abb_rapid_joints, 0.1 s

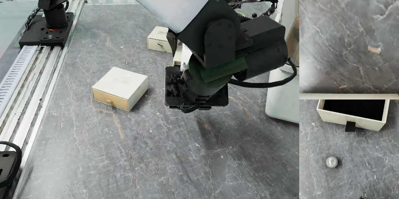R joints 14 110 69 -37 -38 -69, 342 -116 55, 2 62 -78, 100 -6 -2, 10. L joints -28 133 106 -64 0 -101, 389 100 23, -2 1 -100, 96 -28 -2, 79. Camera 247 -517 388, 4 77 -64, 100 -6 -1
T_ROB_R: MoveAbsJ [14.1,110.0,68.6,-36.6,-37.8,-68.8], vmax, fine, tool0;
T_ROB_R: g_MoveTo 9.6;
T_ROB_L: MoveAbsJ [-28.1,132.5,105.5,-64.0,0.5,-100.8], vmax, fine, tool0;
T_ROB_L: g_MoveTo 78.6;

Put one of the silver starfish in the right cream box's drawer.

T_ROB_R: MoveAbsJ [20.5,107.5,70.7,-33.2,-35.2,-56.2], vmax, fine, tool0;
T_ROB_R: g_MoveTo 0.0;
T_ROB_L: g_MoveTo 76.7;
